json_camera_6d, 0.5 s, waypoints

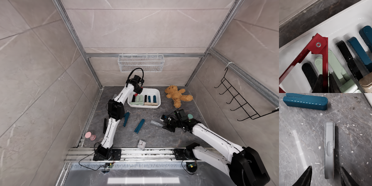R 214 275 713, -56 35 75, 39 -68 61, 47. L -3 -15 890, 25 26 93, 83 44 -35, 8. Camera 801, 0 -64 -76
{"right": {"position": [0.214, 0.275, 0.713], "rotation": [-0.727, -0.640, -0.249, 0.392, -0.685, 0.615], "gripper": 0.047}, "left": {"position": [-0.003, -0.015, 0.890], "rotation": [0.502, -0.858, 0.108, 0.829, 0.441, -0.345], "gripper": 0.008}}

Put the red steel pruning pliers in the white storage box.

{"right": {"position": [0.216, 0.272, 0.717], "rotation": [-0.725, -0.643, -0.247, 0.413, -0.693, 0.591], "gripper": 0.048}, "left": {"position": [0.001, -0.012, 0.903], "rotation": [0.496, -0.863, 0.097, 0.824, 0.432, -0.366], "gripper": 0.000}}
